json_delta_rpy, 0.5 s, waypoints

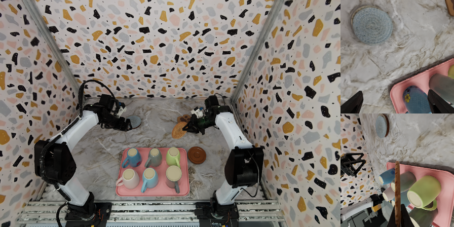R 332 -154 211, 11 74 -66, -12 -65 -75, 5. L 381 184 158, 29 -32 -90, -30 -92 24, 91. Camera -137 -56 886, 65 -2 -76, -1 -100 2

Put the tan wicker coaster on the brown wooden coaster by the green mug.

{"right": {"position": {"x": -41.2, "y": -67.7, "z": -16.1}, "rotation": {"roll": 5.7, "pitch": -0.5, "yaw": -2.7}, "grip": 0.00}, "left": {"position": {"x": -4.6, "y": 12.4, "z": 82.8}, "rotation": {"roll": 6.9, "pitch": -13.8, "yaw": -5.2}}}
